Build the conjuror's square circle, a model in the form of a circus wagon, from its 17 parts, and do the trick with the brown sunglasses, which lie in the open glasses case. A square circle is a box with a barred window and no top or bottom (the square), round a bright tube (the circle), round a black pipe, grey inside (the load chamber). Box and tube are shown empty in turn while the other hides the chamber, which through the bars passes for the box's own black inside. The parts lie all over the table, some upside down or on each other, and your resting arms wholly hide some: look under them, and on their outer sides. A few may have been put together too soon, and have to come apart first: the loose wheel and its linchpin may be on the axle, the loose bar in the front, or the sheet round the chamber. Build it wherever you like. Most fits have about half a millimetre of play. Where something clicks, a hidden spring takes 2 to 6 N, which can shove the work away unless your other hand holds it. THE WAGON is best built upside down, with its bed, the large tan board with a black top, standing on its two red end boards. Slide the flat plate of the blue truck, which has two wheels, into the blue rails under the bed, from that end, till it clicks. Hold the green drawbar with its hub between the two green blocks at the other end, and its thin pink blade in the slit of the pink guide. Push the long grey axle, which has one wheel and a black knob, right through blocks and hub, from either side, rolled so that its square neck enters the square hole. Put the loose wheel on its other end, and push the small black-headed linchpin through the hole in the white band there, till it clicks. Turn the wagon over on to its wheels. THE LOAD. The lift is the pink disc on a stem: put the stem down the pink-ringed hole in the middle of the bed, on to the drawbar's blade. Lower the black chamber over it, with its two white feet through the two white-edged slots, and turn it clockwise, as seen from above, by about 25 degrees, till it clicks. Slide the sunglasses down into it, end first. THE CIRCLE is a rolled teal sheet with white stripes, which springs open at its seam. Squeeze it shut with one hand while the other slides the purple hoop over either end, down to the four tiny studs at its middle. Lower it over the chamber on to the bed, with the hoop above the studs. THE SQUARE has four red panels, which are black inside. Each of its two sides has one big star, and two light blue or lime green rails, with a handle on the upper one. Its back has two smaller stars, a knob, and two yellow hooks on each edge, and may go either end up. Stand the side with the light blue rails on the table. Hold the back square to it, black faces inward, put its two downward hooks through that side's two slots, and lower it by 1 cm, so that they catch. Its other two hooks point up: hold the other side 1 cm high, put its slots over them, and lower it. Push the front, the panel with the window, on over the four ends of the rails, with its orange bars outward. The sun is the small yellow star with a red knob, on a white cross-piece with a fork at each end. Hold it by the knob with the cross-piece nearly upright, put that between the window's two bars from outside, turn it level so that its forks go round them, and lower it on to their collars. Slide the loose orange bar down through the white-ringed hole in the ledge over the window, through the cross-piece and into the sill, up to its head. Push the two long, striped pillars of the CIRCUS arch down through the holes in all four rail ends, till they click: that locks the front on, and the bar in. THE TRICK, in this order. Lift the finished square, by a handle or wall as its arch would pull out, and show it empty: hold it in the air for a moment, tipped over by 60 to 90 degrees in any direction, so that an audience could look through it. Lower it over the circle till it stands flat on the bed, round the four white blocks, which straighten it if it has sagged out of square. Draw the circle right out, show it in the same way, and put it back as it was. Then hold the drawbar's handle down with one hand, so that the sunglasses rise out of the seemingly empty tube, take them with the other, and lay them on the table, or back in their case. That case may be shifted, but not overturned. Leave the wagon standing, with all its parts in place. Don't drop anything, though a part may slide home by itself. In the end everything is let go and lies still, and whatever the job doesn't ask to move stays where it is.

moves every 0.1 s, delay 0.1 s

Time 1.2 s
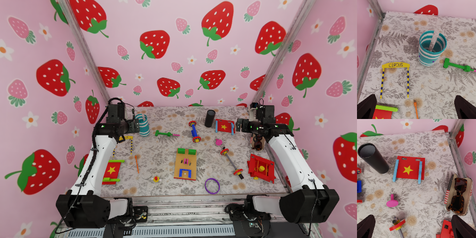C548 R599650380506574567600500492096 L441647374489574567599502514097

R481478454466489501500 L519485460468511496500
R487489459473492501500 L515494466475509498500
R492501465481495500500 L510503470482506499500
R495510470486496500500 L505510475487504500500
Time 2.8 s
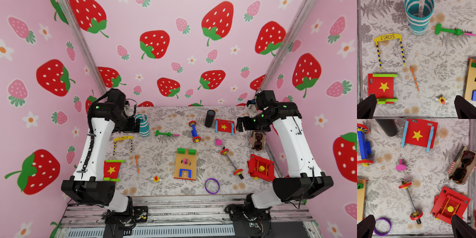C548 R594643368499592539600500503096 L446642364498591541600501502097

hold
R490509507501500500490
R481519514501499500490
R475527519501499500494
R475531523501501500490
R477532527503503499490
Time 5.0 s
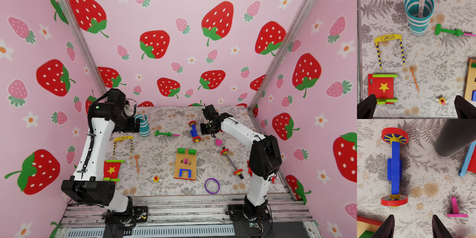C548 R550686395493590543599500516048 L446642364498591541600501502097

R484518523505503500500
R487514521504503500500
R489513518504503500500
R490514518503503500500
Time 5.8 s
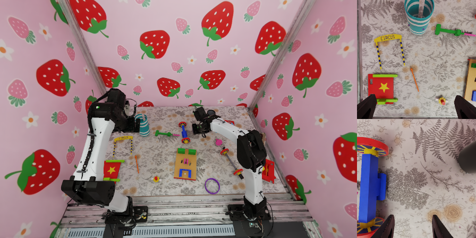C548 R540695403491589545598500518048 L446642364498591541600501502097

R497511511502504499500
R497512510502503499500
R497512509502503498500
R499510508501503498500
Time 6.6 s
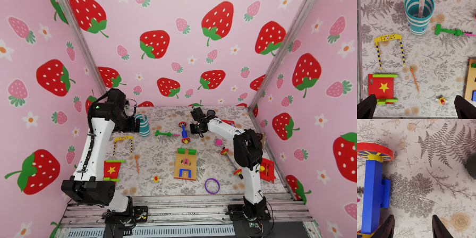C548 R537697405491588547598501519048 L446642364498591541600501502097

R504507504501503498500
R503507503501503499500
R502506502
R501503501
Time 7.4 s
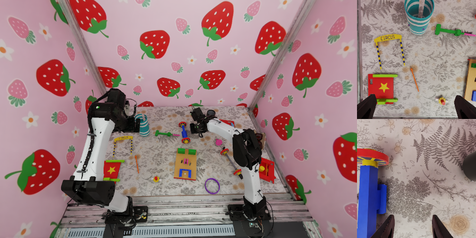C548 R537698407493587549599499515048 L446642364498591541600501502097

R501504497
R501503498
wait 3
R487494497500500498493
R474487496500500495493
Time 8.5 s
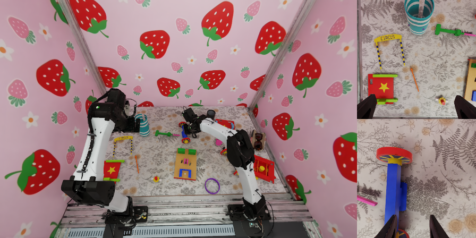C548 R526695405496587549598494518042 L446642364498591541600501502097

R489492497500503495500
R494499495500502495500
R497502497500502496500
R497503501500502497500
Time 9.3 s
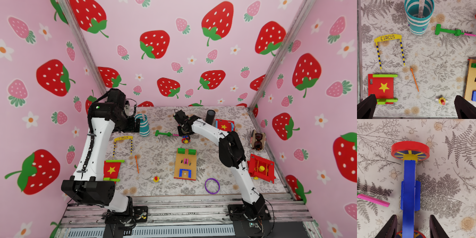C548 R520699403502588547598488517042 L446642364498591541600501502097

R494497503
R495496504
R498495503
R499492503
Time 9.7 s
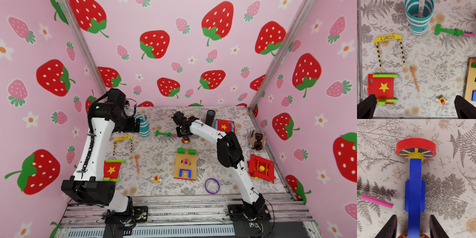C548 R518701403503588547598487517042 L446642364498591541600501502097

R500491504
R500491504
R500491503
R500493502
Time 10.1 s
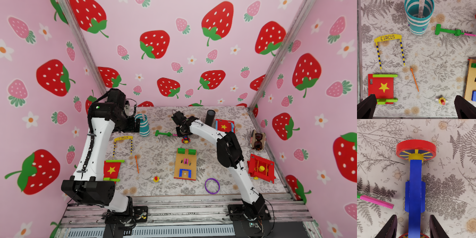C548 R518700403503588548598487517042 L446642364498591541600501502097

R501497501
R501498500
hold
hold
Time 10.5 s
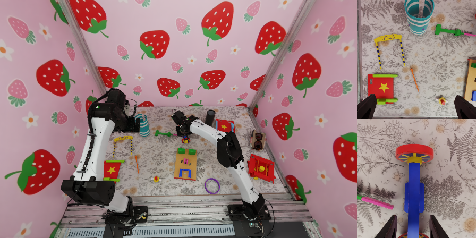C548 R518699404504587549598487516042 L446642364498591541600501502097

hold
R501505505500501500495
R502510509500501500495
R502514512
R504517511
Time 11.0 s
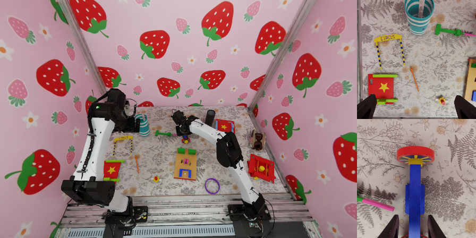C548 R518700404504587549598487516037 L446642364498591541600501502097

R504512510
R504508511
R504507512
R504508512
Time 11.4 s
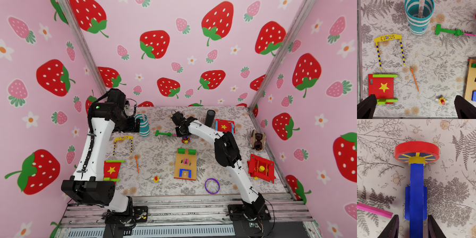C548 R518704405505588548598486516037 L446642364498591541600501502097

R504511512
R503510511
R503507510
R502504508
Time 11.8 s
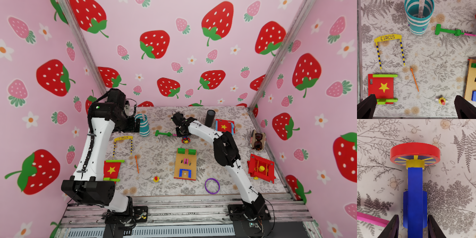C548 R518707407505588548598486515037 L446642364498591541600501502097

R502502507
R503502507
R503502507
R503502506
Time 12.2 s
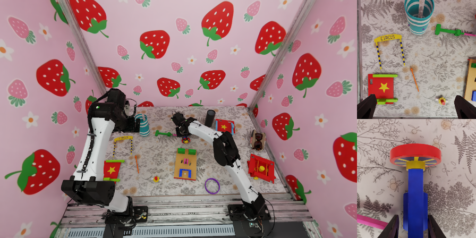C548 R518707407505587548598486515037 L446642364498591541600501502097

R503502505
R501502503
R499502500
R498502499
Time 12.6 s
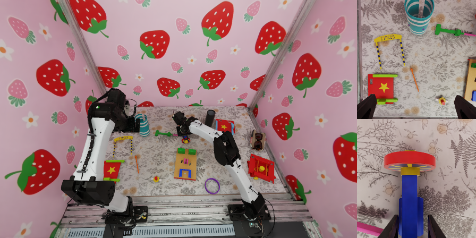C548 R519707409505587549598486515037 L446642364498591541600501502097

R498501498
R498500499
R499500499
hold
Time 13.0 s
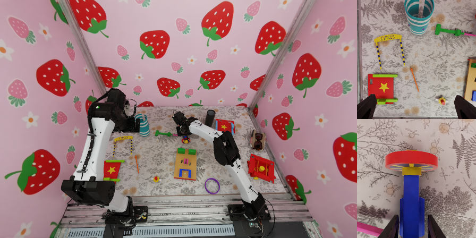C548 R519707409504587549598487515037 L446642364498591541600501502097

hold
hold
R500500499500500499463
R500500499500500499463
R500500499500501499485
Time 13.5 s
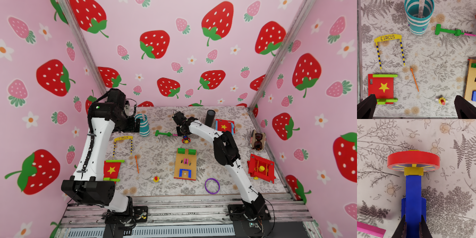C548 R519707409504587549598487515016 L446642364498591541600501502097

R501500500500501499485
R502500500500501499485
R502496500
R503492500500500500490
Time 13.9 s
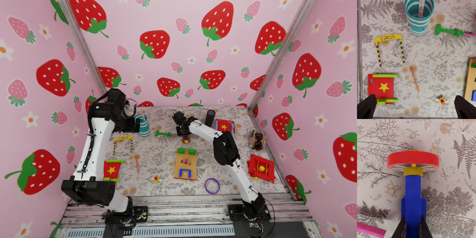C548 R519707409504587548598487515016 L446642364498591541600501502097

R502482500
R501471501
R499472501
R500480500
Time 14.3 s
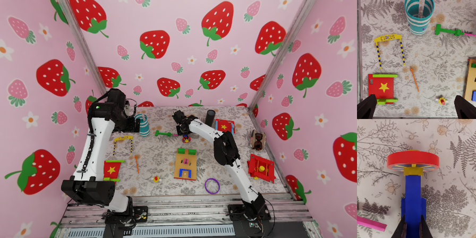C548 R518702410504587549598487515016 L446642364498591541600501502097

R502492498
R502496497
R501495499
R500494500
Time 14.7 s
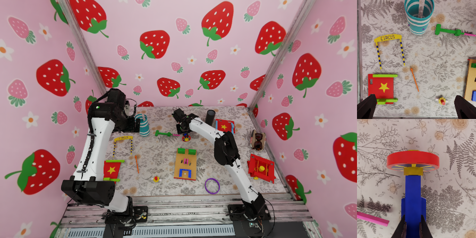C548 R519701409504588548598487516016 L446642364498591541600501502097

R500494500
R500494500
R500495500
R500494500
R500495500
R500495500
R500495500
R500495500
R500495500
R500496501
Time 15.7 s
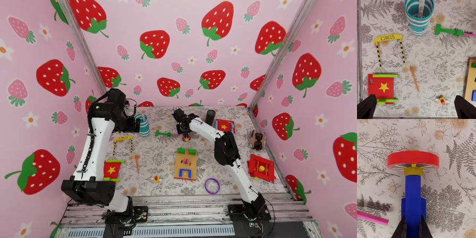C548 R519701409505588548598486516016 L446642364498591541600501502097

R499498501
hold
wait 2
R498486495501498501490 L507500501502505498489
R497473490502496501490 L515500502503511497489
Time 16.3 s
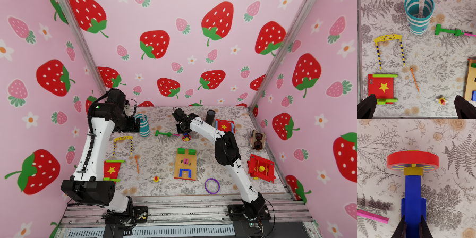C548 R519700409504588548598487516016 L446642364498591541600501502092

R497464486502494502490 L519500502504514496493
R498456485503493502490 L523498501505517495488
R497456483503493502490 L524495501507518494489
R496461481502492501490 L524493501507518494494
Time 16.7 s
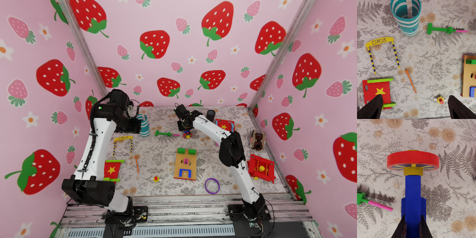C548 R520688407500585552598489519016 L451643365506591542600498491078

R496465479501492501490 L525493501508519494488
R496466479500492500490 L526494501508519494488
R497466479500492500490 L526495501507519493494
R497463480501492501490 L526494501508519493500
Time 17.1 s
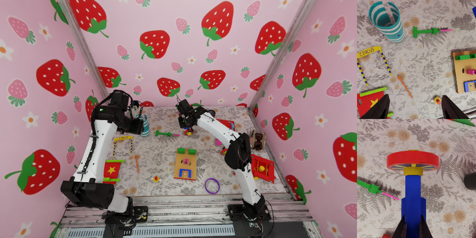C548 R519674403494583555596491525016 L457643365517588544597494475065

R495458481502492502490 L526494502508519493500
R494453482503492503490 L526495501508520493500
R494452480503491503490 L526494500508520493494
R495455476502490502490 L527495500508520493494
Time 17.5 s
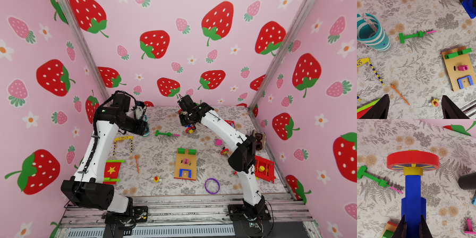C548 R519662399489581557595492530016 L463644366529585544591490460064

R496459474501489501490 L527496500508520493500
R495465468500486500490 L528498500509520492500
R495470462499483499490 L528500500509521492500
R495476462498483499490 L526500500508519492500
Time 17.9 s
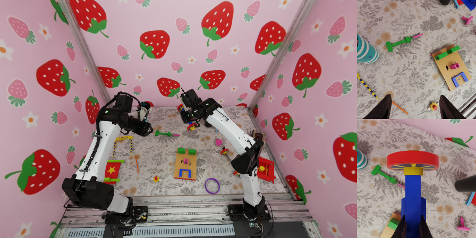C548 R519647390480579557591493541016 L470646367542581541581487443060

R494484458497481498490 L528501500509521492494
R493493455495480497490 L531505501510522491494
R493502461495482496490 L527506500508520492500
R491505459495481496490 L528512501509520492500
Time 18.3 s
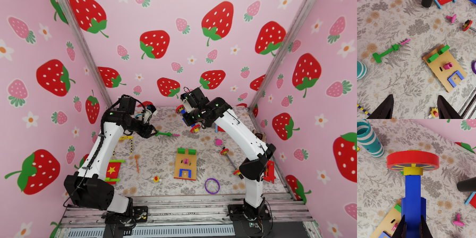C548 R518639378471580552582493556016 L477649366553576536569486429054

R492507457494479496490 L529516503509522491500
R492507464495482497490 L526516502508519492500
R492505463495482497490 L526520503508519492494
R492506463495482497490 L526523504509519491494
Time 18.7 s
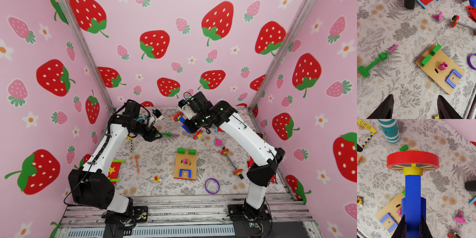C548 R518639368466583545572492569016 L483656367563572531556486418052

R492508462495482497490 L526526503508519491500
R493510460494481497490 L526530503508520491500
R494510459494481497490 L527530503509520491500
R494510461495482497490 L526528502509520491500
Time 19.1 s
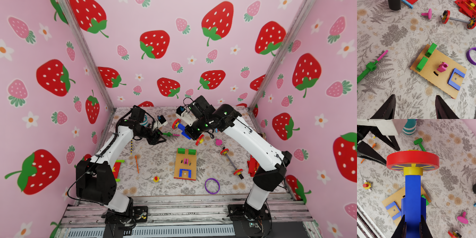C548 R517640358462585537561493579016 L488666367570568523543487411049

R493516460495482497490 L527529502509520490500
R493522460495481497490 L527529502509520490500
R493524462495482497490 L526528501509519490500
R490529467496483499490 L526530500508520490500
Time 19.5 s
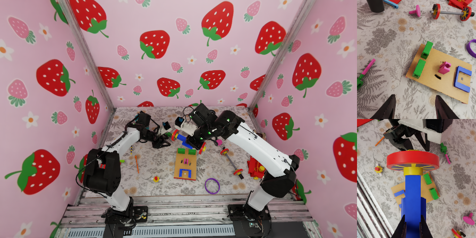C548 R518644346460588527547494588016 L495678368576563514527489404049

R489533471497485500490 L526530499508520490500
R489535475497486501490 L524529498508519490500
R487536479498488503490 L524529497507519490500
R486537483499489504490 L524529497507519489500
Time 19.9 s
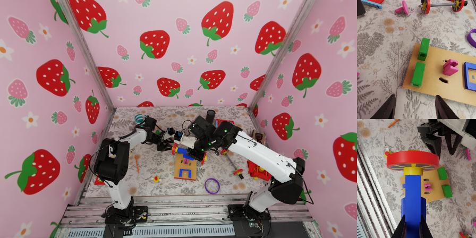C548 R519655336460590518534496594016 L502690369581559504510493401049

R486539484500490504490 L524529497507519489500
R485539486500491504490 L518515499506514490500
R484539486500491505490 L512499501506510491500
R485539487500492505490 L508488501505506492500
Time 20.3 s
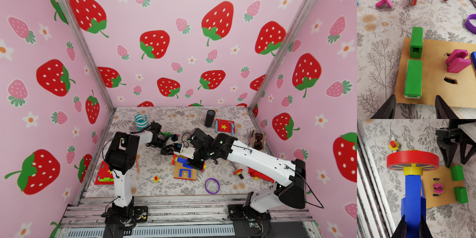C548 R519671331460590514526497597016 L507702368583555493494496400049

R485539487500492505490 L506488501503504493500
R485539487499492505490 L505491498501503495500
R486535488499492505490 L504492497500503495500
R486531488499492505490 L503493498500502496500
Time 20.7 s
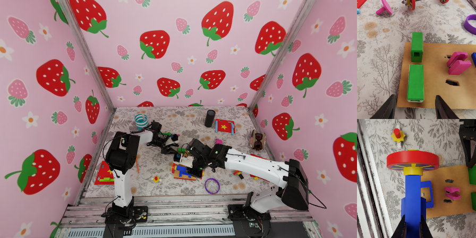C548 R518683328459590511521497598016 L507700369584553493492500400049

R487528489499493505490 L502495498499501497500
R487527489499493504490 L501498498
R489526489499494503490
R490525489498494503490
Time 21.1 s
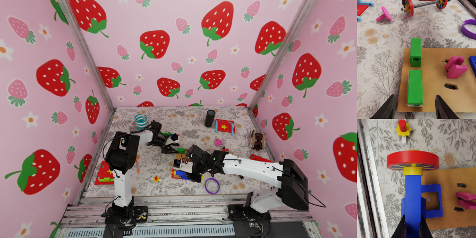C548 R517691325456589510516497599016 L508699369586550492491500400049

R491525489498495502490
R492524490497495501490
R492522490497495500490
R493517492497496500490
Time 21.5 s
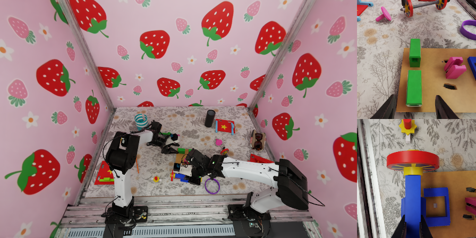C548 R516696324453588509514497599016 L508699368586550492491500400049

R495517491497496499490
R496518491497496499490
R497520489497496499490
R498522489496496498490
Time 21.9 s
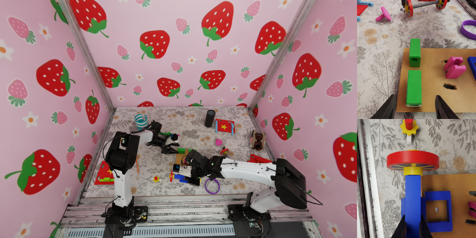C548 R515698324452587509512496599016 L508699368586550492491500400049

R497520490496496498490
R496516491496497499490
R497513491497497499490
R498512491497497499490
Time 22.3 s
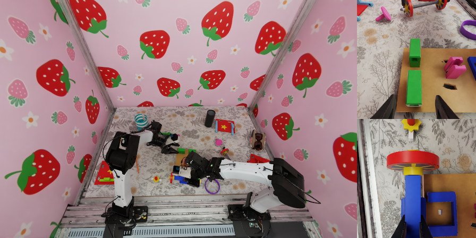C548 R515700323452587509512496599016 L508699368586550492491500400049

R498511491496497498490
R498511492496498498490
R499510493497498498490
R499506495
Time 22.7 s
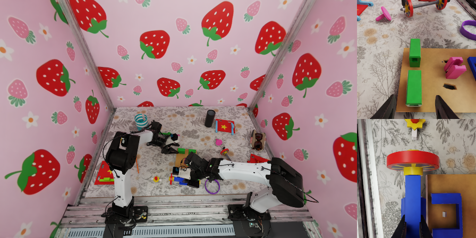C548 R515702322453588507510498599016 L508699368586550492491499400049

R500503498
hold
hold
hold
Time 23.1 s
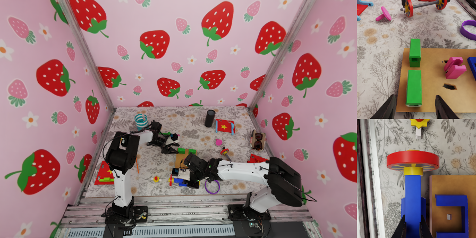C548 R515703321453588505509499600016 L508699368586550492491499400049

hold
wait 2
L505504500
L508507500
L511509500
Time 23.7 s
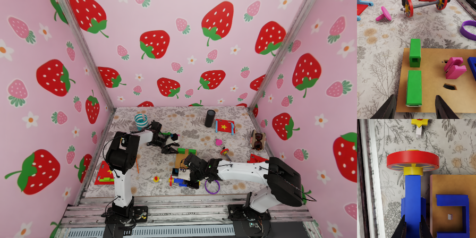C548 R515703321453588505509499600016 L509699368586550492491499400049

L510510500501500501500
L508510500
L507510500
L507511499
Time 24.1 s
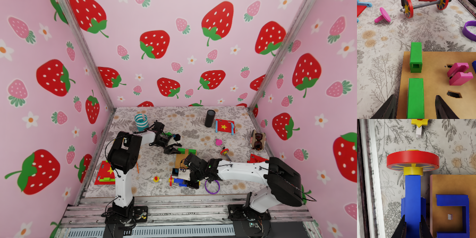C548 R515703321453588505509499600016 L512700369586550492490500400049

L507512498
L505511497
L503510498
L500508498
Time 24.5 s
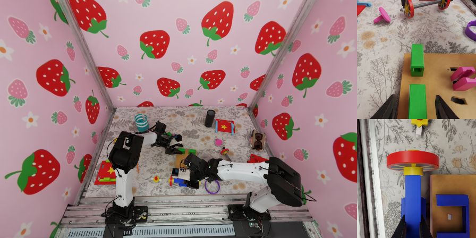C548 R515703321453588505509499600016 L514701369586550492490501400049

L499508498
L499507497
L499507497
L499506497
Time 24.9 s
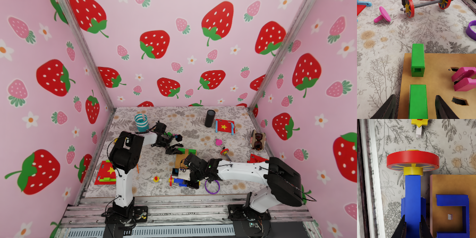C548 R515703321453588505509499600016 L514701369586551492491501400049

L500504499
hold
hold
hold
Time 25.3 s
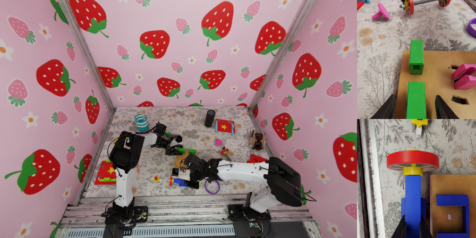C548 R515703321453588505509499600016 L514703368586551492491500400049

hold
L500500500500500500494
L500500500500500500494
L500500500500500500488
L500500500500500500488
